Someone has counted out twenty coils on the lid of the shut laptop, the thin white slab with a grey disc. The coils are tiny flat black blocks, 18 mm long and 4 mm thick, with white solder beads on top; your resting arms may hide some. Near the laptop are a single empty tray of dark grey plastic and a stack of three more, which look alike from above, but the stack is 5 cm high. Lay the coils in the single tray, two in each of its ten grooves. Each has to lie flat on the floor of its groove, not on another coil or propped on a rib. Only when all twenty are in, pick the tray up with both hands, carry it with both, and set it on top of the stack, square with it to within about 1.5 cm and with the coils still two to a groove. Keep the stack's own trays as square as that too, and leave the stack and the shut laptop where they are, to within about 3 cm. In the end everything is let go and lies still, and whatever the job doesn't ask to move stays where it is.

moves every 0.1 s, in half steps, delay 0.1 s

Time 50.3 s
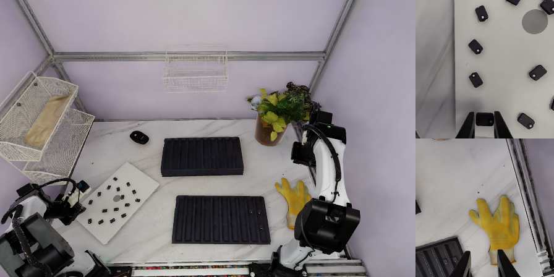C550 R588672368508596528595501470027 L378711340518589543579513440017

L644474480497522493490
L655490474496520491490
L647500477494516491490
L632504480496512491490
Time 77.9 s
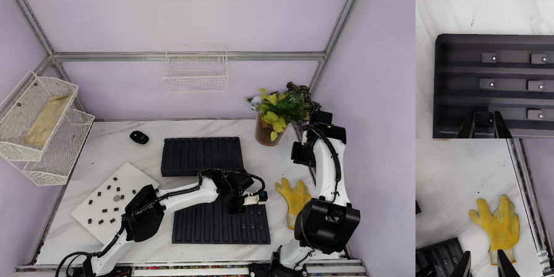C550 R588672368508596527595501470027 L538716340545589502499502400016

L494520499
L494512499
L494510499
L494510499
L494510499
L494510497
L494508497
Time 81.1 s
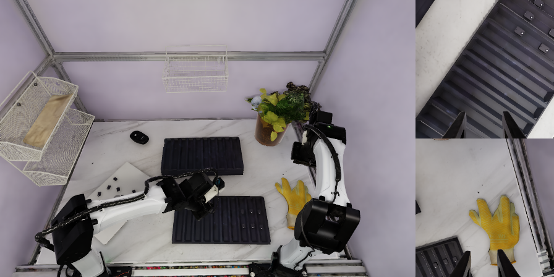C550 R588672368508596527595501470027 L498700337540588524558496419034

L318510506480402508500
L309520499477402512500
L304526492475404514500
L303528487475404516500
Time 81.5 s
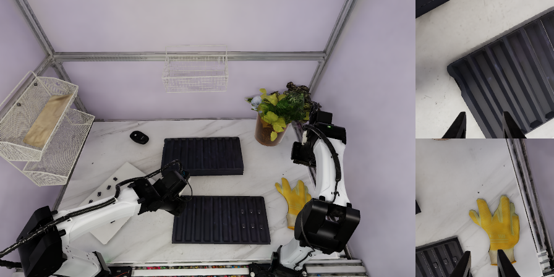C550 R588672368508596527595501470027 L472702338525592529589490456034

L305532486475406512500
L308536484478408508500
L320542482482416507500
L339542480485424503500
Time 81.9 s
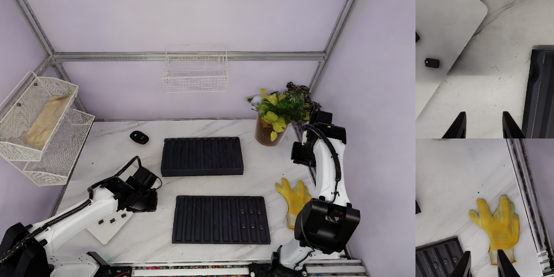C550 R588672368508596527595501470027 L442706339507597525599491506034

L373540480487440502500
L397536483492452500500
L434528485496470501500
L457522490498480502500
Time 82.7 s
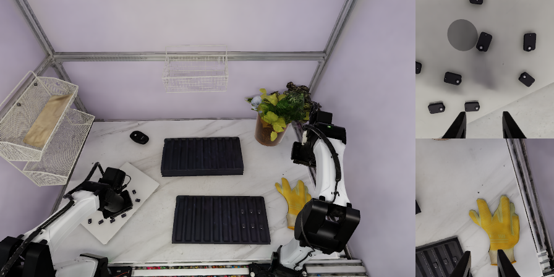C550 R588672368508596527595501470027 L419713338500598519589492545034

L488508488
L488508488
L490504490
L491498496
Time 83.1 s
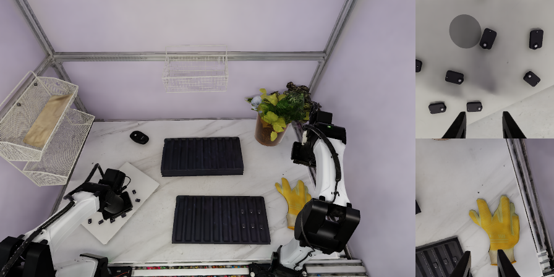C550 R588672368508596527595501470027 L419714336500598518589492545034

L492498500
L494500501
hold
hold
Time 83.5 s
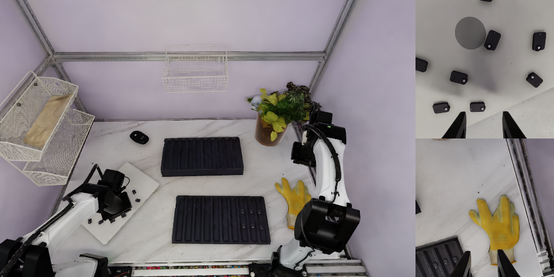C550 R588672368508596527595501470027 L418714336498598519589493546034

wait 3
L499512496492500500500
L498526491486500501500
L496536487479500502500
L497538485479500504500
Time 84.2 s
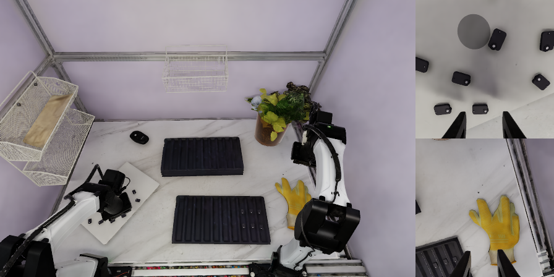C550 R588672368508596527595501470027 L417716336497599515588496547034

L500526488485502503500
L501518492489502502500
L503506496496502499500
L502498498500500500500
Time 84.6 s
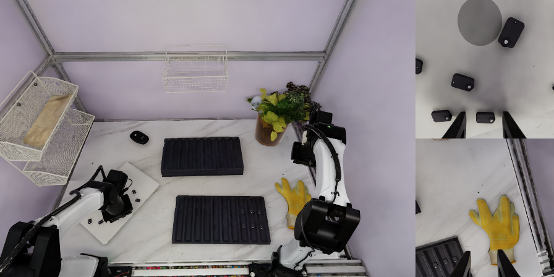C550 R588672368508596527595501470027 L417720334496600508588500547034

L502498498
hold
hold
hold
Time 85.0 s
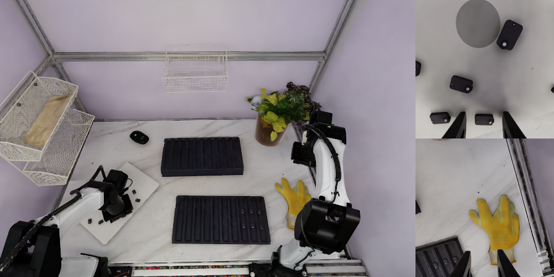C550 R588672368508596527595501470027 L417720335496600508588500547034

hold
hold
hold
hold
hold
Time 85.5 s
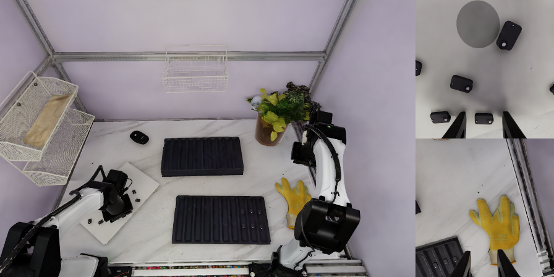C550 R588672368508596527595501470027 L417720335496600509588500547034

L500500498498500500475
L500498498498502500475
L501482504509502498487
L502466513517502497493
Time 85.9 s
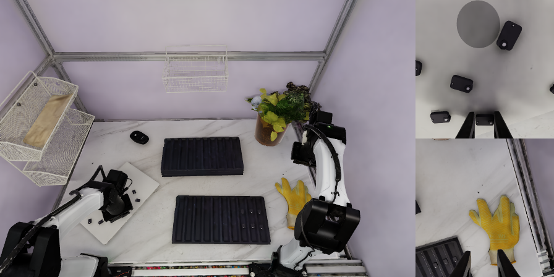C550 R588672368508596527595501470027 L417720335496599509588499547017

L515454515523508494493
L528452511523514494493
L559458499513530496490
L585462492504544499490
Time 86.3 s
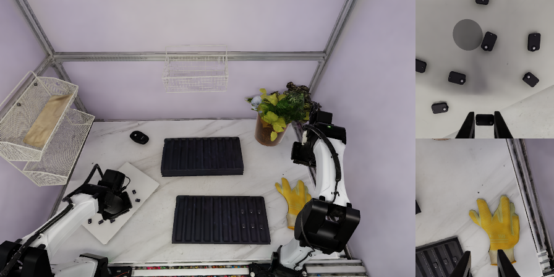C550 R588672368508596527595501470027 L420713337499598522590492543017

L616466487500562502490
L636466491502570502490
L651472490503580505490
L654476490503582505490
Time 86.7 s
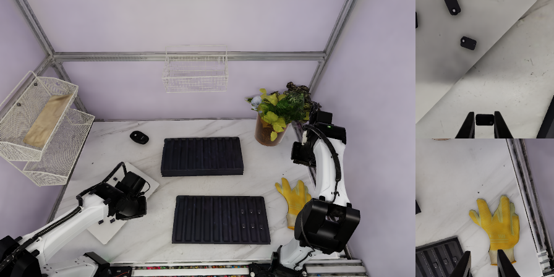C550 R588672368508596527595501470027 L439708333505598521599492510017

L658478493507586503490
L663480498510588500490
L667486499513590498490
L675488500515592495490
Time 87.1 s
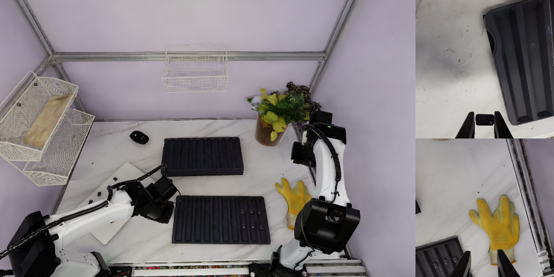C550 R588672368508596527595501470027 L463706329511598517594496465017

L679494499516592493490
L682496498514594492490
L676502497511592494490
L668506495511592494490
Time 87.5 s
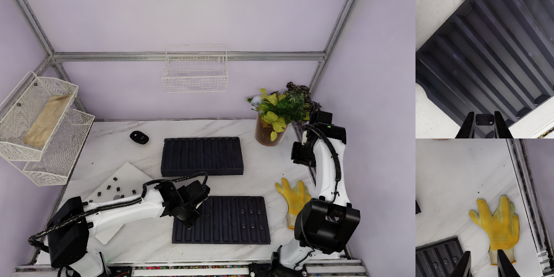C550 R588672368508596527595501470027 L489707328518597516568499427017

L652512490507586497490
L641516486504584499490
L623522483502576502490
L608526480499570506490
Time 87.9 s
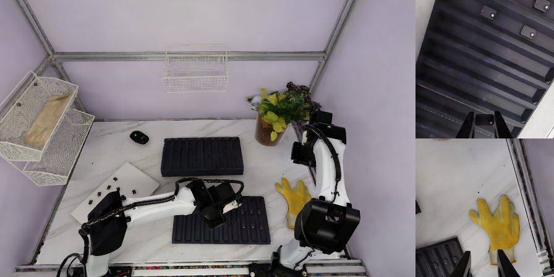C550 R588672368508596527595501470027 L513709328524596512534503406017

L581528479497560507490
L563530479497550507490
L536528480495536507490
L524524482495526505490
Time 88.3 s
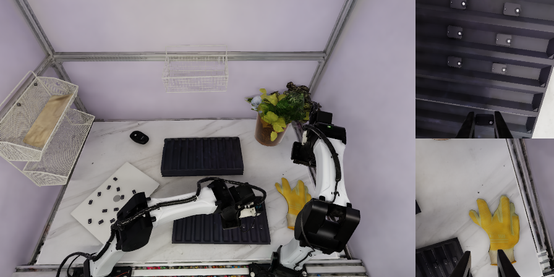C550 R588672368508596527595501470027 L526712327523597506508505400017

L515518485493518503490
L514512488494512499490
L516510491494510499490
L516510491494508497490
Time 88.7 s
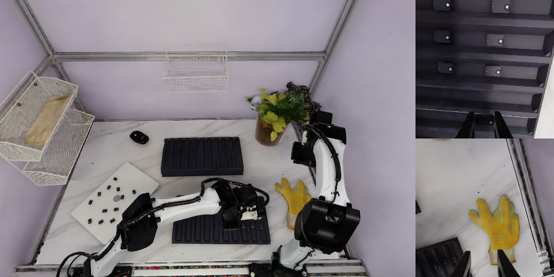C550 R588672368508596527595501470027 L526713326521598505501504400017

L518510491494506497490
L516510491494506497490
L516510493496504497490
L511506494
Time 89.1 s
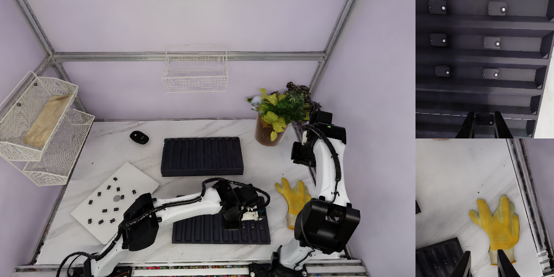C550 R588672368508596527595501470027 L527714326521598503500503400017

L509500498
L506496499
L504498503
L504498503
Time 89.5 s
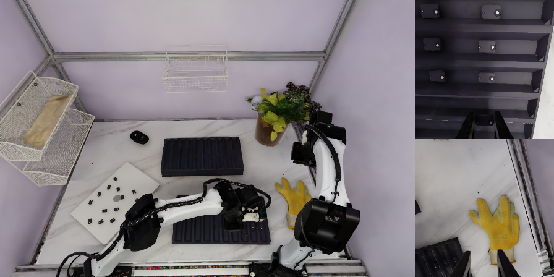C550 R588672368508596527595501470027 L528714325522598502498502400017

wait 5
L500514502499500504490
L500530502497500506490
L498536502497500507490
L492538499496500509490
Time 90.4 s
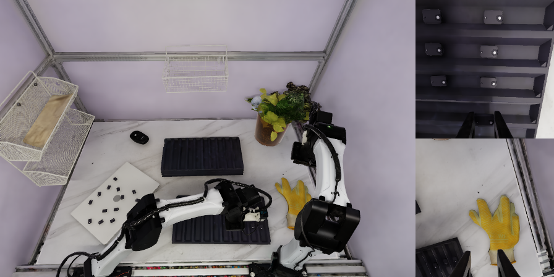C550 R588672368508596527595501470027 L529716325521598501498502400017

L492522499497500507490
L494508499
L496502499
L494504499
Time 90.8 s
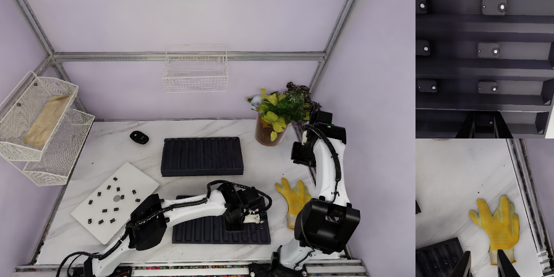C550 R588672368508596527595501470027 L529719325519598500498501400017

L494506499
L492506499
L492506499
L492504499
L492504499
L494504499
L496504499
L496504499
L496504499
L496504497500500500514
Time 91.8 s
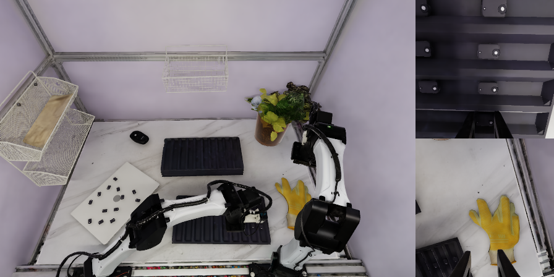C550 R588672368508596527595501470027 L529719325519598500498501400017

L496504497500500502511
L500478500501500494509
L504452503504500491500
L507428503507500485500
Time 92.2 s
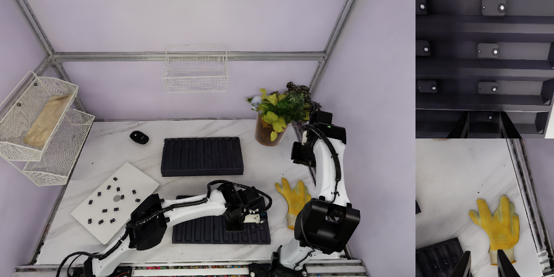C550 R588672368508596527595501470027 L529719325519598500498501400028

L510404502508500479500
L503392507511498476506
L496388511511498474506
L468402520511496476500
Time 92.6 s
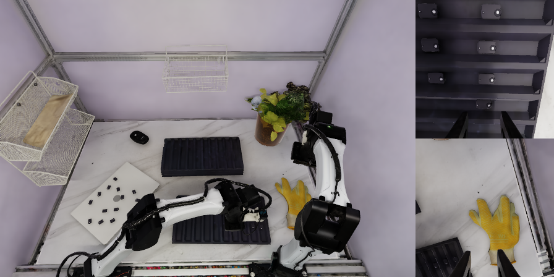C550 R588672368508596527595501470027 L528714325521598501498501400032

L448416529511494476500
L410432548512488478500
L393436561515486476500
L378444566516486479500
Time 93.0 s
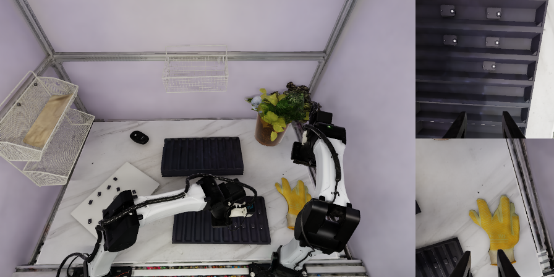C550 R588672368508596527595501470027 L514707327524597503502502400033

L373452568518486481500
L367464567515488485500
L362476563514488490500
L358482563513490494500
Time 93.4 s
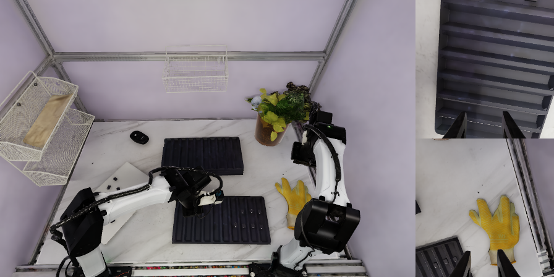C550 R588672368508596527595501470027 L489705337525597508513505401033

L354488560513490496500
L353492558511492498500
L351496555510492500500
L352498553510494500500
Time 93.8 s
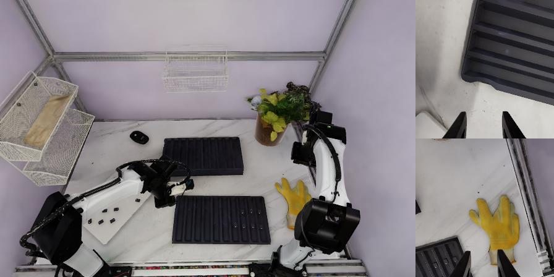C550 R588672368508596527595501470027 L462707346521597510524505403033

L348502549508496501500
L346502548508496501500
L347502546507498503500
L351506543507500503500
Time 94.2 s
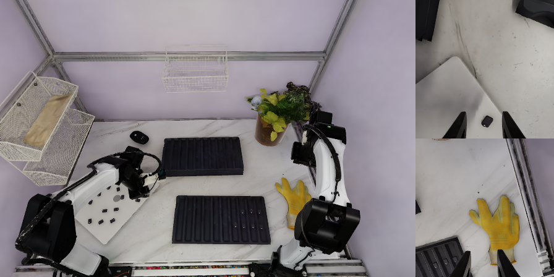C550 R588672368508596527595501470027 L435709356518598513534506406033

L358512542506500503500
L381514539504502503500
L403506541506504501500
L439498533508506501500
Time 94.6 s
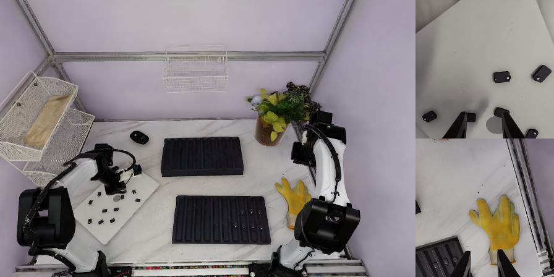C550 R588672368508596527595501470027 L410714361515598512540505409033

L465496526508506500500
L487492516506506499500
L495488515508504500500
L499486514508502500500
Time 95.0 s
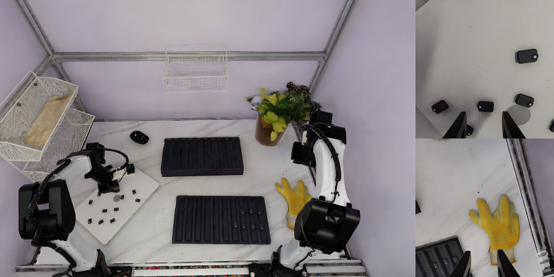C550 R588672368508596527595501470027 L404716363515598511538504408033

L499484514508500500500
L499484514508500500500
L499484514508500500500
L500484512508500500500
L498486510506500499500
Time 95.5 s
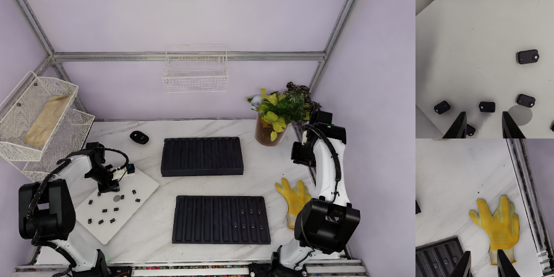C550 R588672368508596527595501470027 L404716364515598511538505407033

L499488508506500499500
L499490508
L499492504
L500492502
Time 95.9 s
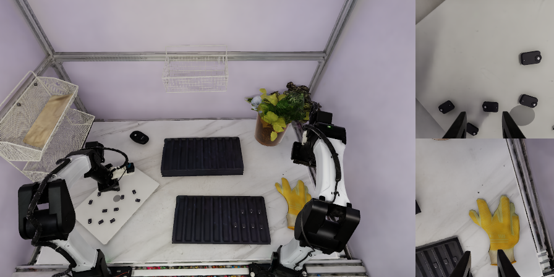C550 R588672368508596527595501470027 L404715365516598513538506408033

L500494502
L500498500
hold
hold
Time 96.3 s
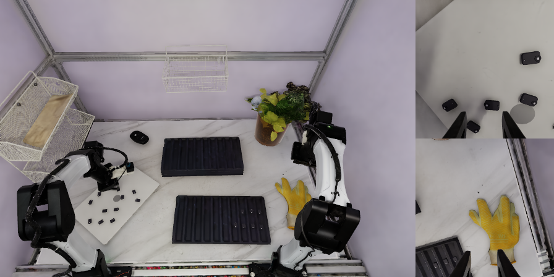C550 R588672368508596527595501470027 L404714365516598514537507408033

L499516494494500501500
L500532490488500500500
L500538488486500499500
L501546486484500499500
L500538488486500499500
L500530490490500500500
L500522492492500500500
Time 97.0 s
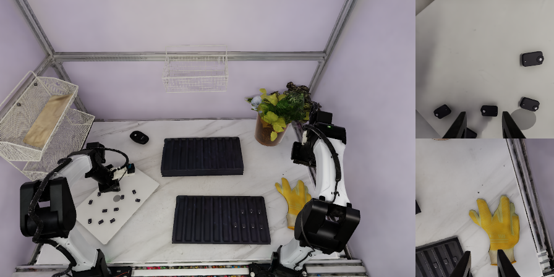C550 R588672368508596527595501470027 L404717365516598511538504407033

L500522492492500500500
L500522492492500500500
L500522492492500500500
L500518492492500500500
L499510494
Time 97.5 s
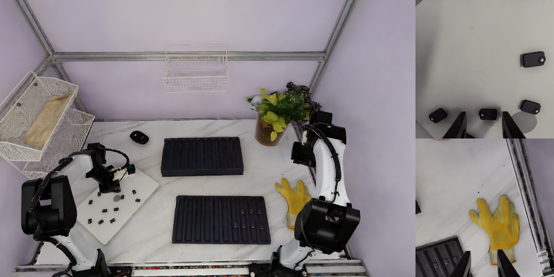C550 R588672368508596527595501470027 L404719364517598509538502407033

L499504496
L499502496
hold
hold
hold
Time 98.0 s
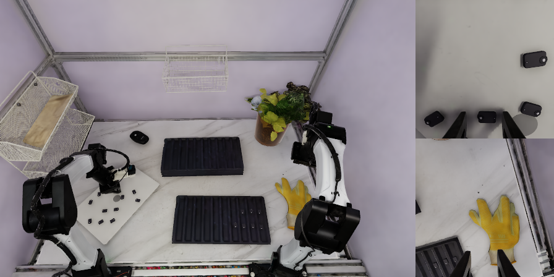C550 R588672368508596527595501470027 L404720364516598508538501407033

hold
hold
L500500498500500500476
L500500498500500500476
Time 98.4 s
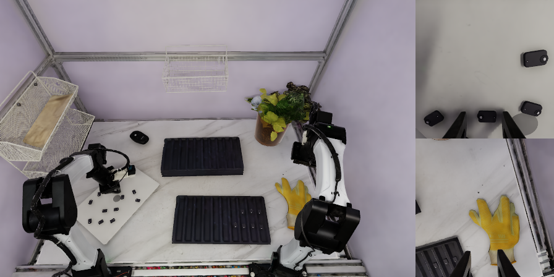C550 R588672368508596527595501470027 L404720364516598507538501407028

L501480504508500500487
L500460508514500501493
L513438508520502502493
L527420509526502501493
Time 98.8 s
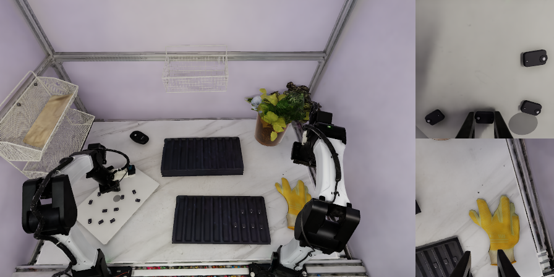C550 R588672368508596527595501470027 L404718364516598509538502407017

L565424498523506498490
L603440485515508495490
L640466468506510491490
L654484458500510490490
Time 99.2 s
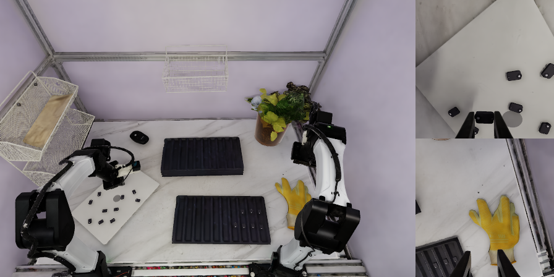C550 R588672368508596527595501470027 L415708365517597519531513406017

L660488459500506488490
L660488463500504488490
L659486469503502486490
L659484475505502487490
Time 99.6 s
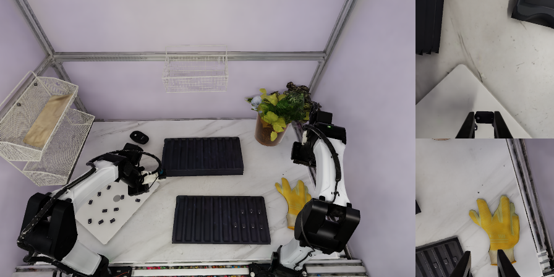C550 R588672368508596527595501470027 L442707356522597512520508402017

L662484484507500485490
L668486493507500485490
L672488496507500485490
L674490496507502485490
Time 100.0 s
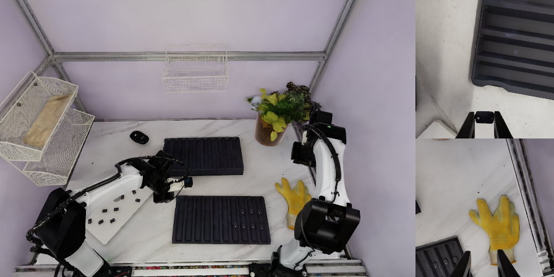C550 R588672368508596527595501470027 L468708349526596509512506401017

L673492492505502487490
L673496490502504488490
L667500487502504490490
L660506481499504494490
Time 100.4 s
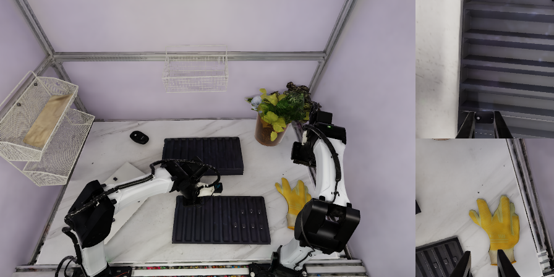C550 R588672368508596527595501470027 L496709345530595507504506400017

L639512477496504497490
L624514479496504501490
L593516483
L570516487495500503490
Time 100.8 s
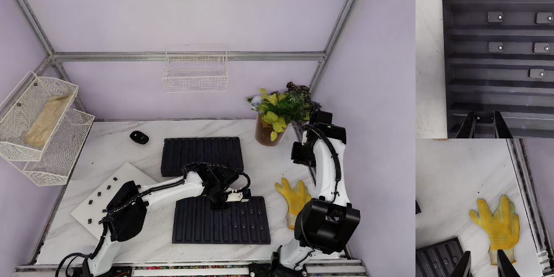C550 R588672368508596527595501470027 L521712342532595503498504400017

L539514489
L525508495
L513504496
L510498500
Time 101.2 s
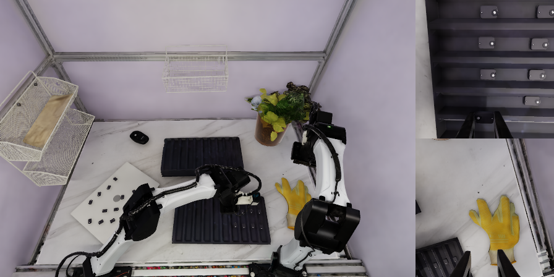C550 R588672368508596527595501470027 L527715340529596501497502400017

L512496502
L512494502
L514494503
L514494503
L512494502
L510498502
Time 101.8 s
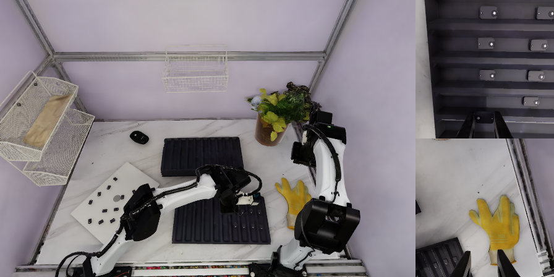C550 R588672368508596527595501470027 L527714340529596501498502400017

L507500503
L505500505
L505500505
L504498503
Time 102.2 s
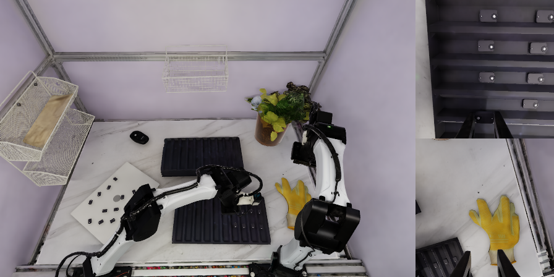C550 R588672368508596527595501470027 L528714340530595501499502400017

hold
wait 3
L498514500499500504490
L496528497497500507490
L495536495496500509490
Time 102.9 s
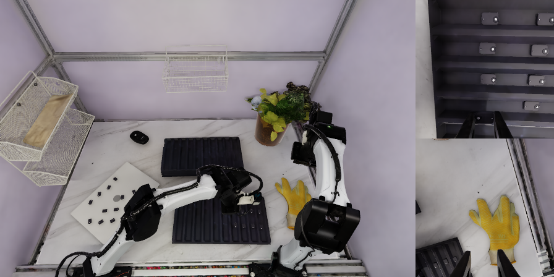C550 R588672368508596527595501470027 L528715340530595502499502400017

L493536493496500509490
L491522492497500507490
L493508495
L495502495
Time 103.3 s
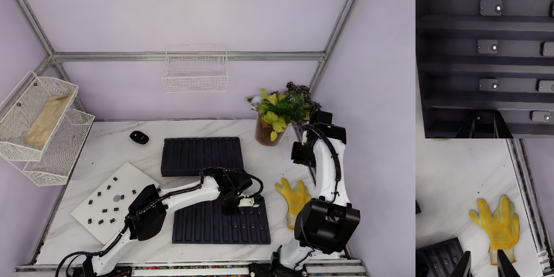C550 R588672368508596527595501470027 L528720340527596501499501400017

L495500495
L495502495
L493504495
L493504495
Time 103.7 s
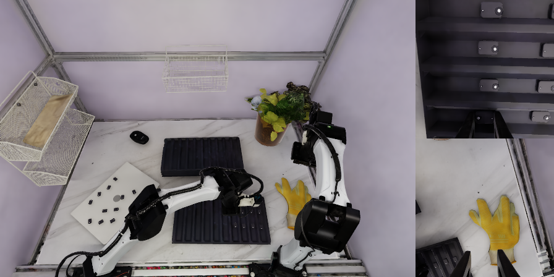C550 R588672368508596527595501470027 L528719340527596501499501400017

L493504495
L496502497
hold
hold
